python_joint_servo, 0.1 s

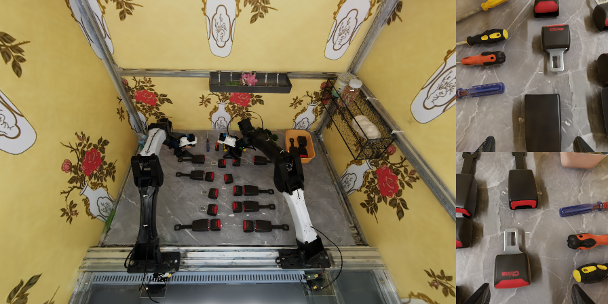R joints 23 142 128 -46 -35 -50, 508 6 99, 16 67 -72, 99 -15 7, 67. L joints 1 151 141 -75 47 93, 523 193 93, 8 -73 -68, -99 2 -14, 65. Camera -137 26 899, 63 -3 -78, -3 -100 1
right.servo_j([0.394, 2.487, 2.235, -0.796, -0.607, -0.877])
right.gripper.move(0.067)
left.servo_j([0.019, 2.634, 2.469, -1.308, 0.820, 1.624])
left.gripper.move(0.065)

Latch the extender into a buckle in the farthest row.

right.servo_j([0.413, 2.540, 2.296, -0.898, -0.646, -0.896])
right.gripper.move(0.068)
